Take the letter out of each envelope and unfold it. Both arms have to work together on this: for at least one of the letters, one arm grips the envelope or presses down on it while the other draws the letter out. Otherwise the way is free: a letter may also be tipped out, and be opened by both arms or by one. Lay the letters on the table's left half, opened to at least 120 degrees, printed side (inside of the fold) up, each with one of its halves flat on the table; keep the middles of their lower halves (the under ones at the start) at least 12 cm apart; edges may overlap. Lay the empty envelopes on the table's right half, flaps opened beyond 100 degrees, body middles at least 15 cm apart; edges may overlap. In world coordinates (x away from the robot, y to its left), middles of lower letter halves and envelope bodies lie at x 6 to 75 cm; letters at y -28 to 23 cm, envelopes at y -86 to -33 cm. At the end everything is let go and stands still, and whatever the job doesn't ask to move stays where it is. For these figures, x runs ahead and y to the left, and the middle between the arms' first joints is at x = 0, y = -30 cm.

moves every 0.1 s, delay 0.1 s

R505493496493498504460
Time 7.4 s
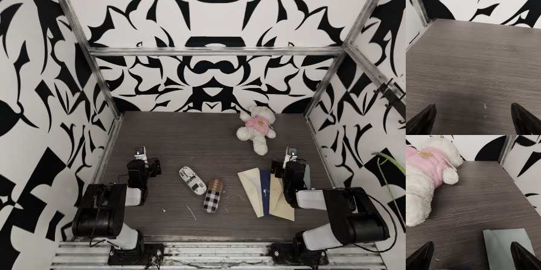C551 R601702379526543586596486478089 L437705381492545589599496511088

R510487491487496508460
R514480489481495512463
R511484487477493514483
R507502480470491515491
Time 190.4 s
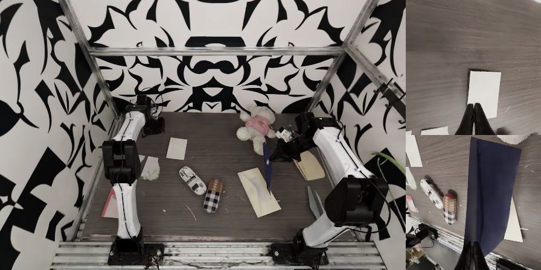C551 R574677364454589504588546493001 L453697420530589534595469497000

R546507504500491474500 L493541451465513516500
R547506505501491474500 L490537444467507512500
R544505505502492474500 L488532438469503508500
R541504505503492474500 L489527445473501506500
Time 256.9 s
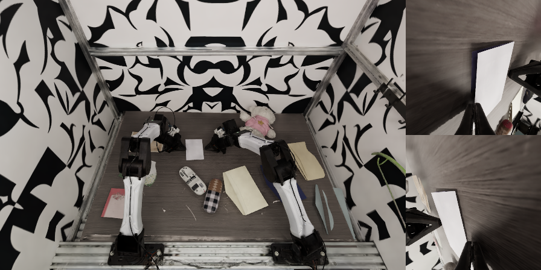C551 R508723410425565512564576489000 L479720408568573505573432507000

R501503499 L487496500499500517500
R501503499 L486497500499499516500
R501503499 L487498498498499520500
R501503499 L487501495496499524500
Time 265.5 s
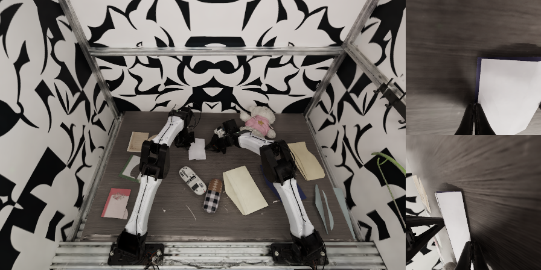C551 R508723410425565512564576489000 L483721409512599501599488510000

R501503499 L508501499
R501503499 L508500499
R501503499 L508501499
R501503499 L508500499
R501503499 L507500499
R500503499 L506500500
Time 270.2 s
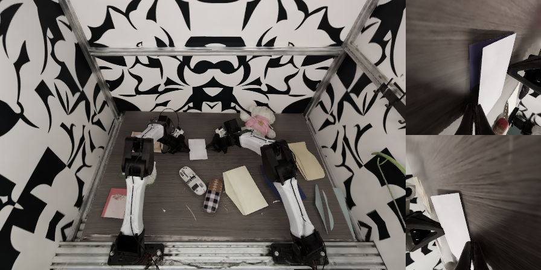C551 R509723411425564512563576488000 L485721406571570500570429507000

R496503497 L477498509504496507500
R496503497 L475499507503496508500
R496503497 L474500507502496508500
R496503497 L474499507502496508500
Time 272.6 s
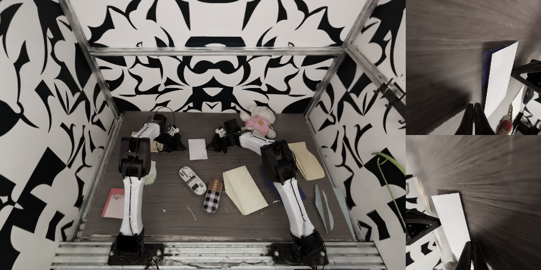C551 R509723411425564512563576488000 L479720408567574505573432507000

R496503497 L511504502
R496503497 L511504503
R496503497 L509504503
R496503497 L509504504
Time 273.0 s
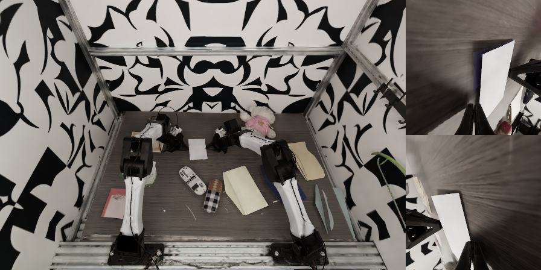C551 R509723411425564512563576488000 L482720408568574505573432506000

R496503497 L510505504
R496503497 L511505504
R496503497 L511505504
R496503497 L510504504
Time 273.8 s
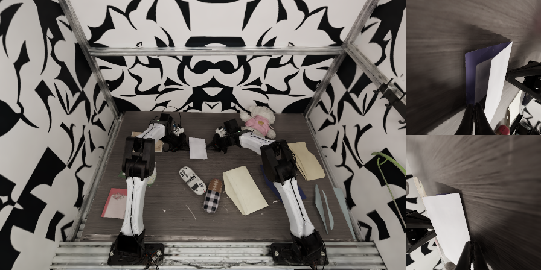C551 R509723411425564512563576488000 L486720408567574505574433506000

R496503497 L503504504
R496503497 L502505503
R496503497 L502506500
R496503497 L502507498
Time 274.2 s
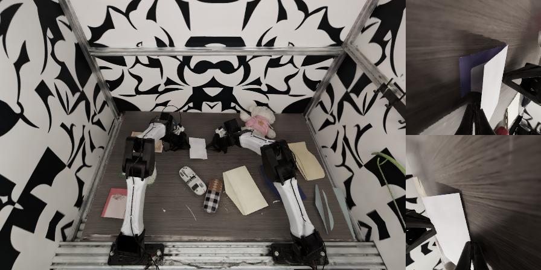C551 R509723411425564512563576488000 L486719409567574506573432506000

R496503497 L502507498
R496503497 L501506497
R496503497 L500503498
R496503497
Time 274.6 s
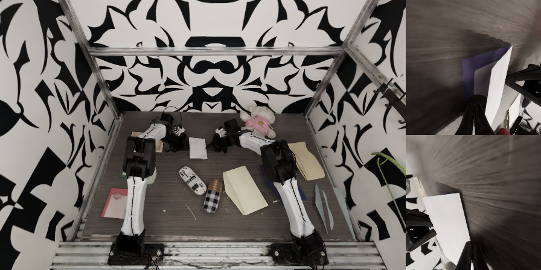C551 R509723411425564512563576488000 L486721409567574506573432507000

R496503497
R496503497
R496503497 L512499500500500503500
R496503497 L524498502500500506500
R496500497 L529499503500500508500
R497497497 L527500504500500510500
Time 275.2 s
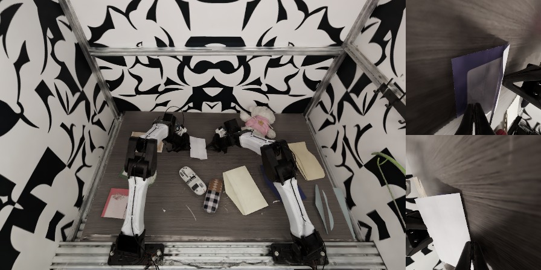C551 R509723411425564512563576488000 L491720409567574505574433506000

R500486498 L516504503499498512500
R503474498 L507508502497497513500
R511462499 L498509502497496513500
R517452500 L495509501497496512500
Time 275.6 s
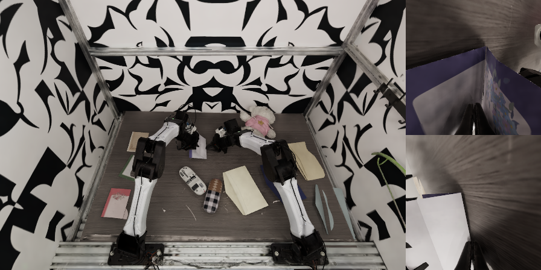C551 R509723411425565512564576487000 L501719410562578504578438504000

R515449501 L492508499497497511500
R516444506506499502500 L493507499498498509500
R512439510509498503500 L494506499498499508500
R509435513511498505500 L494506499499499508500
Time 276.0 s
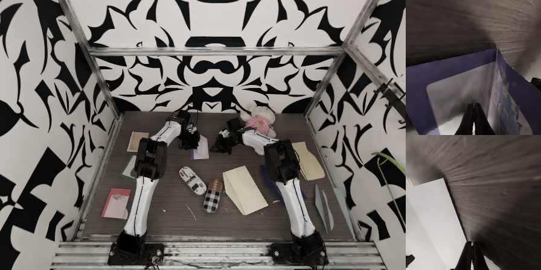C551 R515723407429570506568570479000 L500720410557582504582443506000

R506432515513498506500 L495506499499499507500
R504431517514498507500 L495505499499499506500
R501431517514497507500 L496504499499499505500
R500432517515497507500 L496503500500499504500
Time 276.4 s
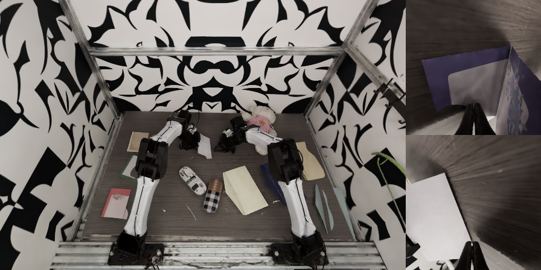C551 R519721406430572505569569477000 L500721410553584504584446507000

R499433516515497508500 L496503500500499504500
R499434515514497508500 L497503500500499504500
R499435515514497508500 L497502500500499503500
R497436515514497508500 L498502500
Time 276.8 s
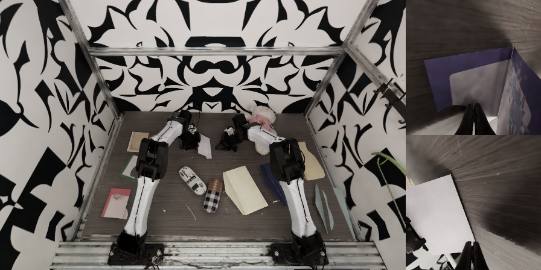C551 R522718407431572505570568477000 L499721410552586504585448507000

R495438515514497508500 L498502500
R494439514515497509500 L498502500
R493439515515497509500 L498502500
R493440515515497509500 L498502500
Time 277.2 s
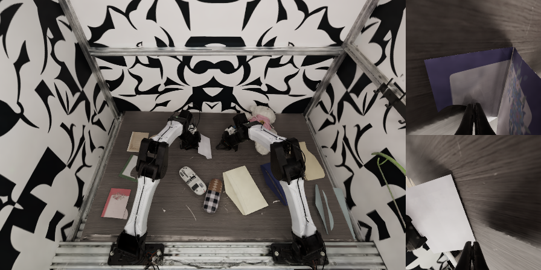C551 R522717407431572504570568477000 L499721410551586504586449507000

R493440514515497509500 L498502500
R493444514514498508500 L498502500
R493455511511498506500 L498502500
R495473507507499504500 L498502500
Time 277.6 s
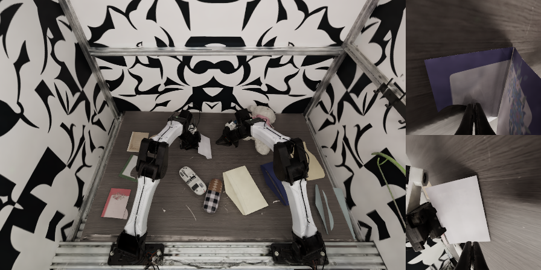C551 R521706410427568509567573484000 L499721410551586504586449507000

R498493503503500502500 L499502500
R500506498
R501510497
R502508497497500499500
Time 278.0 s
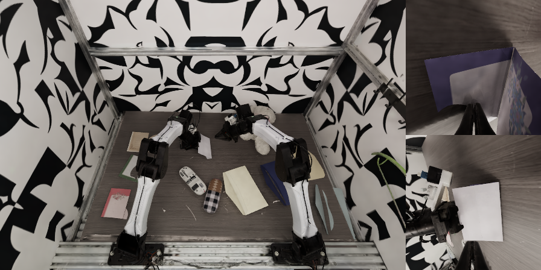C551 R520701412425565513564576490000 L499721410551586504586449507000

R501505498
R501504499
R501503499
R501503499
R501503499
R500503500
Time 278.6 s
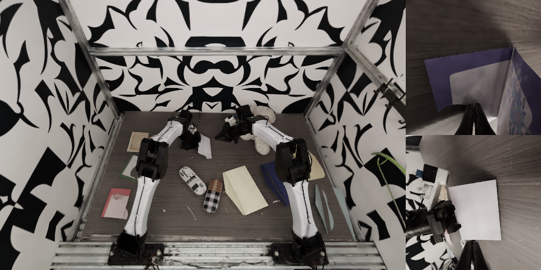C551 R520702411425565512564576489000 L499721410551586504586449507000

R500502501
R500502501
R500502501
R500504501
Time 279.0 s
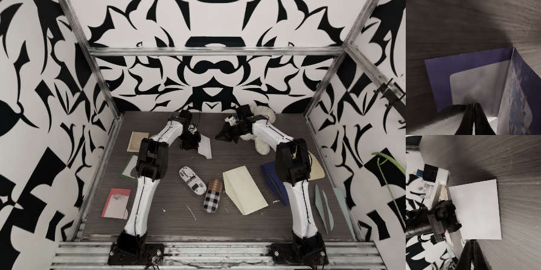C551 R520701411425565512564576488000 L499721410551586504586449507000

R500504500
R500504500
R500505500
R500504500
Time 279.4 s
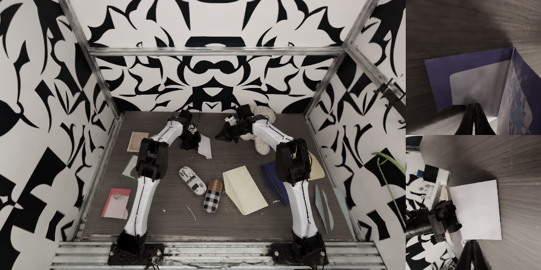C551 R520701411425565512564576488000 L499721410551586504586449507000

R500503500
hold
hold
hold
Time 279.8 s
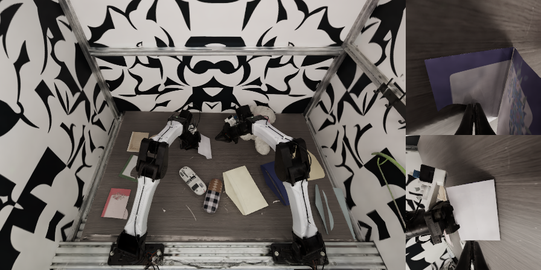C551 R520702411425566511565575488000 L499721410551586504586449507000

R511490495501502499532 L499501500500500501540
R522482489500503498532 L499501500499500501540
R531475485500503498521 L496504499499500502540
R535463482503504498500 L491511496497499505532
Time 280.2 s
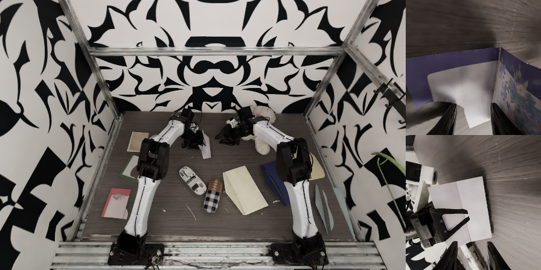C551 R524704409426567510565574484031 L502719411553585505585447505042

R535458480504504499500 L490512496497499506524
R531464477503503498500 L488516494496498508510
R530472475503503497500 L490517494496498511500
R531480470501503497500 L495515494496498514500
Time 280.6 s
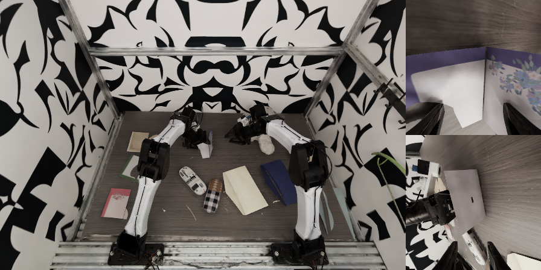C551 R535694404427567515565574483032 L504717411552585507585447504069

R528485470500503496500 L497513495496498514500
R529484470501504496500 L502512494496498513500
R528484468502505496500 L504510494497499512500
R527486466501505496500 L505508495498499510500
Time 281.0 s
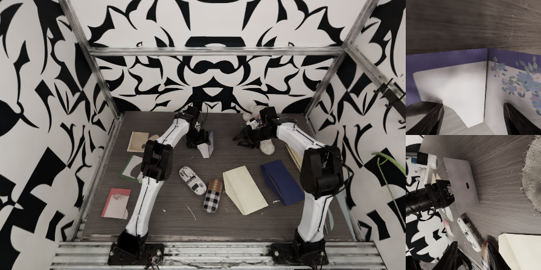C551 R543690396429569516566573479032 L504718412540591508591460505069

R527487466502505496500 L507507494499499508500
R527490465502505495500 L510505494500499507500
R527494462501505495500 L512504495501499506500
R519495474502504496500 L513504495502499507500
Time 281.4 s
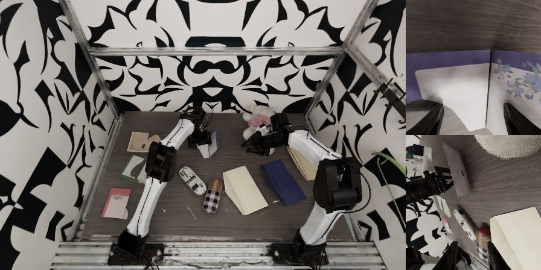C551 R552687385431570520566571476032 L504719412528595511596471506069

R510496486502502497500 L514503495504499508500
R504499494501501497500 L513504496506498512500
R503501495501501497500 L512506497508497514500
R503500495 L509506499510495516500
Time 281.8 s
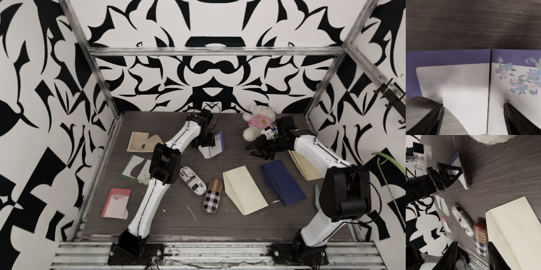C551 R555686381433571522566571475032 L506720411515597517599484506069

R503500495 L506505501511494517500
R502499496 L503503501510492515500
R501497497 L502502500510491513500
R500498499 L502500501508493508500
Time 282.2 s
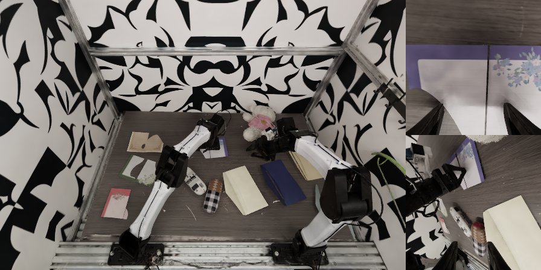C551 R555686380434572522567569475032 L508721409495596527599503510069

L501502501506495505500
L494503501499497501500
L488504500494499499500
L475505498489501497500
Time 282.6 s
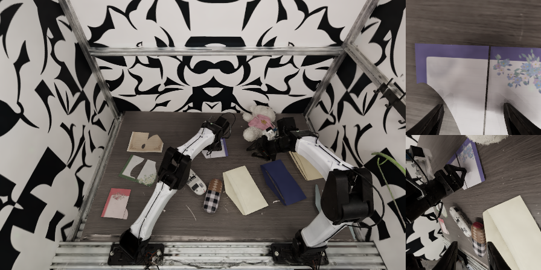C551 R556686380435572523568569475032 L508720410486593533599509514069

L462505496485502496500
L457506493483504496500
L452505488482504497500
L451505483481505498500
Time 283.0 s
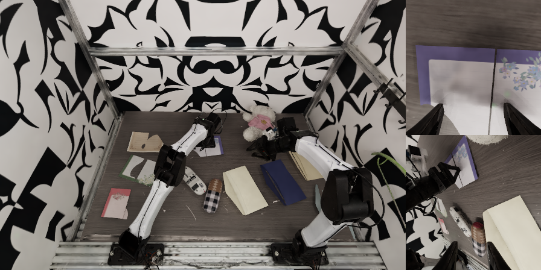C551 R556686380435572523568569475032 L499720413489596527599507515070

L457505480482505498500
L457505479481505497500
L455506478479505497500
L465505478482505497500
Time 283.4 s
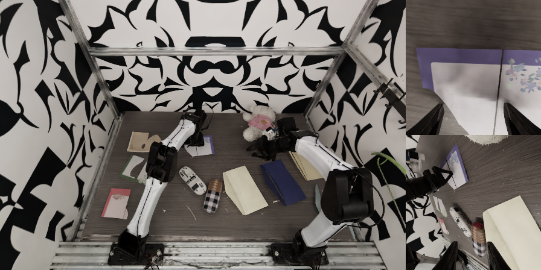C551 R556686380435572523568569475032 L485721413490598517599508513070

L477502480486504498500
L495499484491504497500
L502484484494504496500
L502469483495504494500
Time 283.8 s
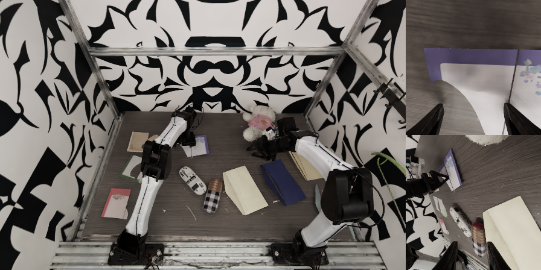C551 R556686380435572523568569475032 L476721412490599510599509512070

L503458483496504493500
L505455487499503492500
L508450490501503488500
L509448492502502486500
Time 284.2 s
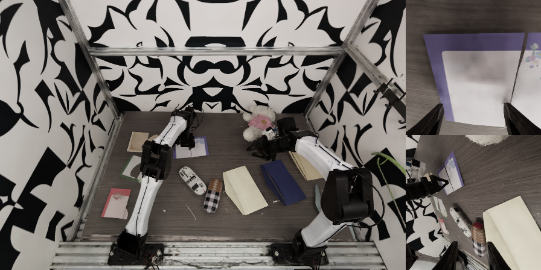C551 R556686380435572523568569475032 L475718407489599504599511510070

L509452491502502485500
L509459490501502485500
L510465490500502486500
L510469490500502487500
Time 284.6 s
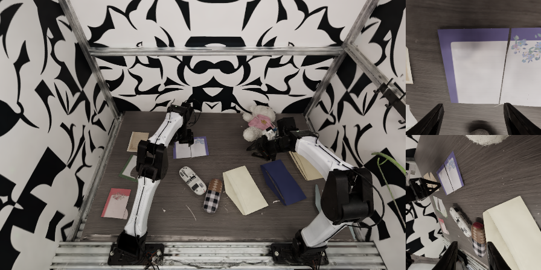C551 R556686380435572523568569475032 L475710406496600504599504510070

L510470491500502488500
L510469491501502488500
L510467492502502488500
L509468493502502488500
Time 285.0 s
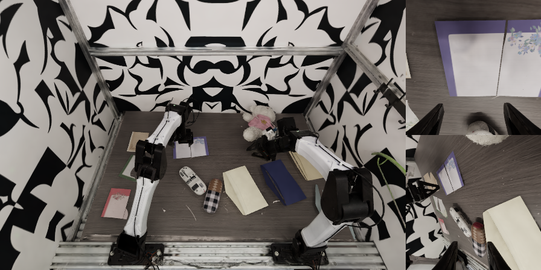C551 R556686380435572523568569475032 L476708404500600502600500509070

L509470495502502490500
L508474496502502491500
L508476497502502491500
L509476498503502491500
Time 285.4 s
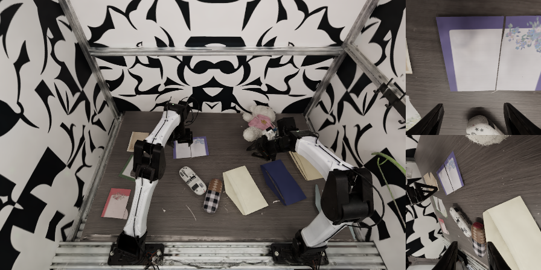C551 R556686380435572523568569475032 L476706403502600501600498509070

L508476499503501492500
L508476499503501492500
L507478499503501493500
L506483500503501494500
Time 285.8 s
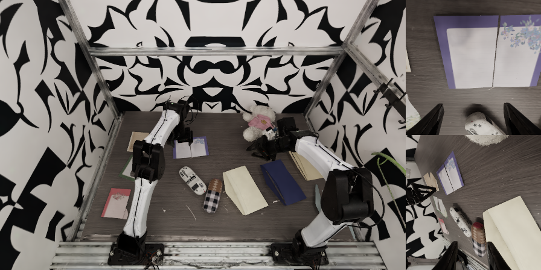C551 R556686380435572523568569475032 L477703402505600502599495509070

L504491500502501497500
L502500500
L501506500
L500506500
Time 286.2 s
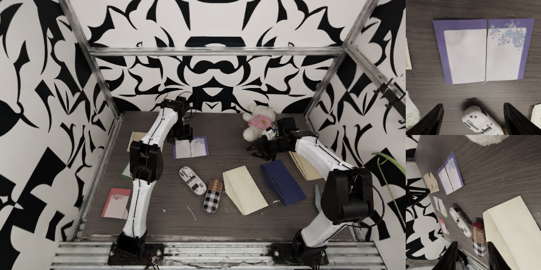C551 R556686380435572523568569475032 L478698402509599505599490508070

L500506500
L500506501
L500505501
L500504502
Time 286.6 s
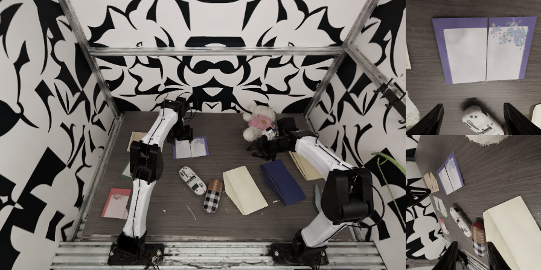C551 R556686380435572523568569475032 L478699402509599504599490508070

L500503501
L500503501
L500503500
L500503500
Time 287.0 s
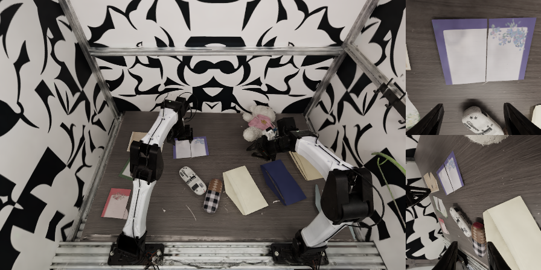C551 R556686380435572523568569475032 L478699402509599504599490508070

L501503500
L501502500
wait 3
R515500501499503499500
R530500502499506498500
R543500502498508497500
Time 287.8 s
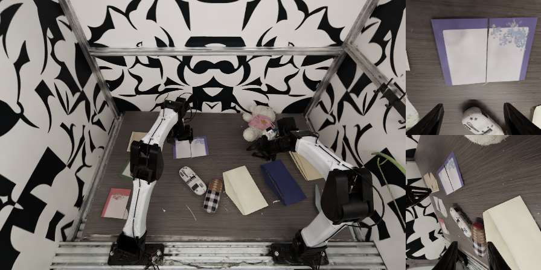C551 R557686380435572524567569474032 L478700402509599504599490508070

R534500499499505497500
R532499498499505497500 L500498500
R534498500500505496500 L500498500
R539498502500506496500
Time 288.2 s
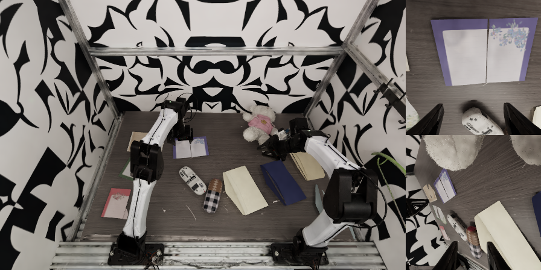C551 R569687381438574528565568466032 L478700403509599504599490508070

R545497505500508495500
R544497508499508494500
R539497509500507494500
R539499513500505495500
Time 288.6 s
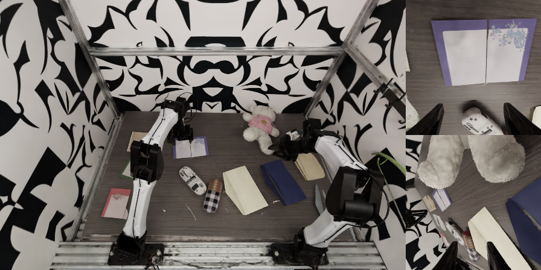C551 R582687383443575533562566458032 L478700403509599504599490508070

R540501514500503495500
R539502516500501496500
R537504519501499496500
R534506521501498497500
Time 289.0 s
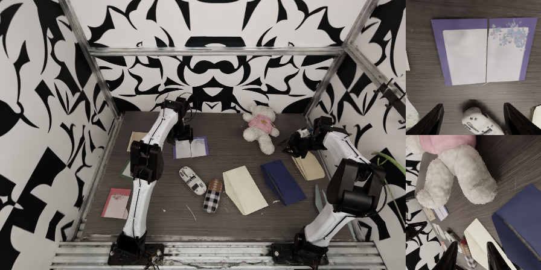C551 R593689388446576536561564454032 L478700403509599504599490508070

R533507523501497497500
R524505516501497498500
R520506518501497498500
R518509522501497499500
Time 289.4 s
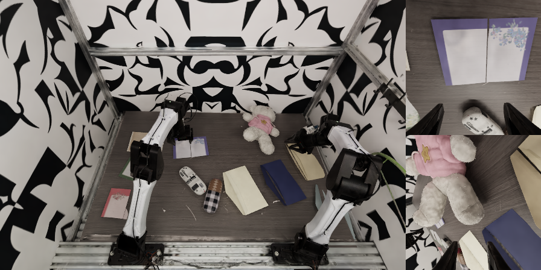C551 R605693396448578536562563453032 L478700403509599504599490508070

R518509524501497499500
R512516525
R505520524
R500514518
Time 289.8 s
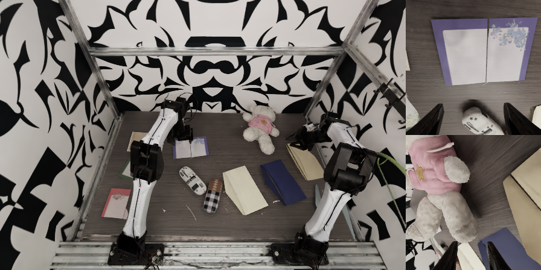C551 R610699404448578535563563454032 L478700403509599504599490508070

R498518520
R495520523
R494517524503499499500
R493519521
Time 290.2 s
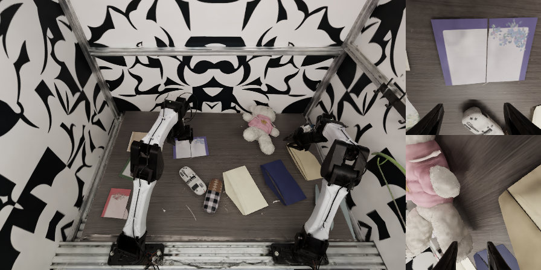C551 R610707409447578534563563454032 L478700403509599504599490508070

R492518518
R488515516
R483515512
R480511507
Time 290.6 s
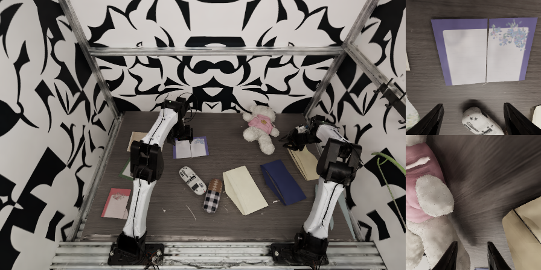C551 R607714413447577535563563454032 L478700403509599504599490508070

R479509503
R481503503
R483498504
R484493504502501497500
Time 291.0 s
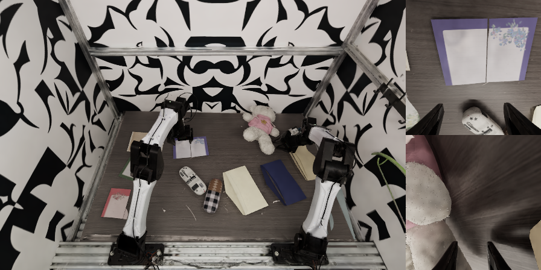C551 R600719413446577533562564454032 L478700403509599504599490508070

R484490503502501497500
R485487503503501497500
R485485503503501497500
R487485502503500497500
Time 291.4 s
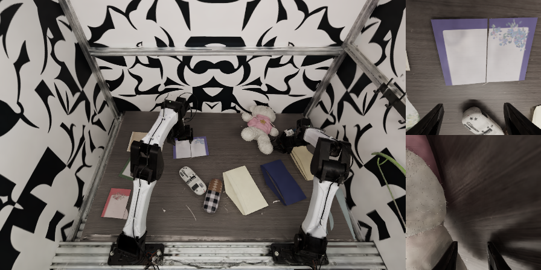C551 R595720413446577533562563453032 L478700403509599504599490508070

R488485503503500497500
R492485503503501497500
R494485503503501497500
R497485503503501497500
